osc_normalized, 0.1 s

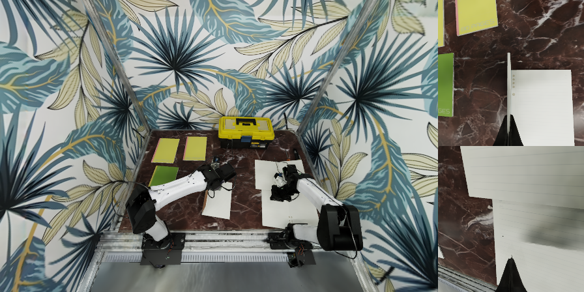R 194 -246 46, 3 36 -93, -9 -93 -36, 0. L 248 86 149, 51 12 -85, -12 -97 -21, 2. Camera -137 46 906, 63 -1 -78, 0 -100 1

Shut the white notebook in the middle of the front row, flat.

[-0.001, 0.000, -0.002, 0.000, 0.000, 0.000, 0.99, 0.102, 0.108, -0.015, 0.016, 0.001, 0.021, 1.00]
